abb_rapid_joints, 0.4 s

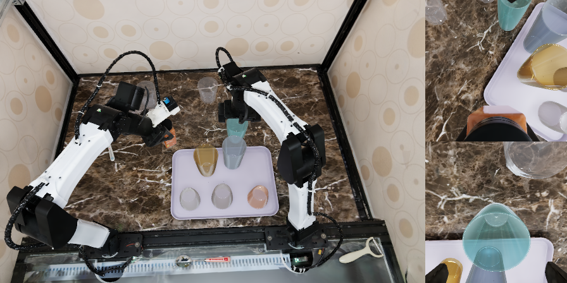R joints 26 116 108 -74 5 27, 388 -137 154, 16 -1 -99, -3 -100 1, 93. L joints -23 87 80 -55 22 30, 310 101 221, 25 -51 -82, -86 -50 5, 40. Camera -101 -38 942, 46 -1 -89, -4 -100 -1
T_ROB_R: MoveAbsJ [25.6,116.3,108.2,-73.9,4.6,26.6], vmax, fine, tool0;
T_ROB_R: g_MoveTo 92.7;
T_ROB_L: MoveAbsJ [-22.8,87.1,79.8,-54.7,21.7,29.9], vmax, fine, tool0;
T_ROB_L: g_MoveTo 39.7;

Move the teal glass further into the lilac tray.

T_ROB_R: MoveAbsJ [25.6,116.3,108.2,-73.9,4.6,26.7], vmax, fine, tool0;
T_ROB_R: g_MoveTo 93.2;
T_ROB_L: MoveAbsJ [-29.0,82.8,76.2,-49.2,21.1,27.7], vmax, fine, tool0;
T_ROB_L: g_MoveTo 0.0;
